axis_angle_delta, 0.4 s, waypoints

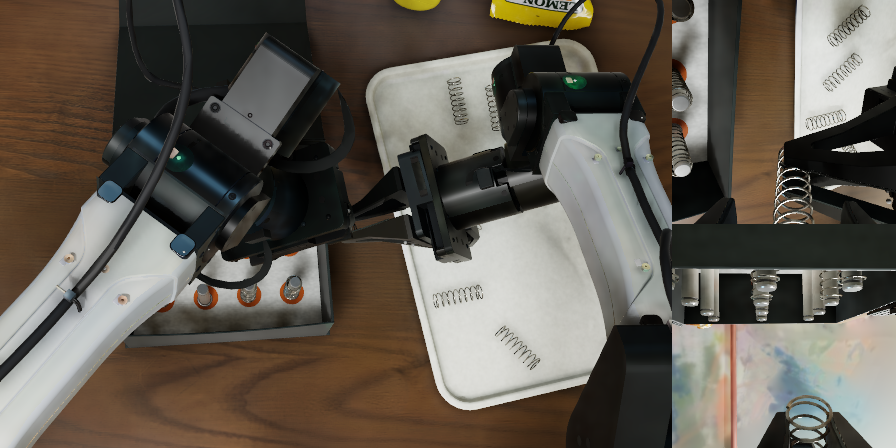R 338 -90 145, -17 85 -49, -98 -19 1, 14. L 336 -62 177, 10 -48 -87, 17 -86 49, 39. Camera 158 1 872, 24 -10 -96, 0 -99 11

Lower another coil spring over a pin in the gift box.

right position: 0.0 0.0 -0.2; rotation: -0.26 0.91 0.31 0.4; gripper: 0.0
left position: -0.2 -0.3 -0.6; rotation: -0.05 0.97 -0.24 1.1; gripper: 4.0
